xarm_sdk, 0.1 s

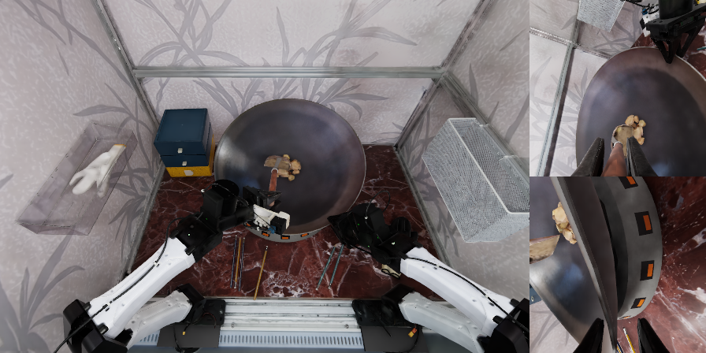R 253 -150 129, 62 40 -67, -52 -44 -74, 29. L 239 46 308, 53 -79 -31, -47 3 -88, 19. Camera -117 70 881, 60 1 -80, 1 -100 -1
right.set_servo_cartesian([253.2, -150.3, 128.8, -132.5, -3.8, -54.1])
right.set_gripper_position(278)
left.set_servo_cartesian([238.8, 46.5, 308.4, -109.1, -20.8, -139.4])
left.set_gripper_position(184)

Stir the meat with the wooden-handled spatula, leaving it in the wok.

right.set_servo_cartesian([264.1, -144.1, 123.5, -131.5, -3.8, -54.5])
right.set_gripper_position(276)
left.set_servo_cartesian([239.0, 46.6, 308.6, -109.2, -20.8, -139.4])
left.set_gripper_position(0)
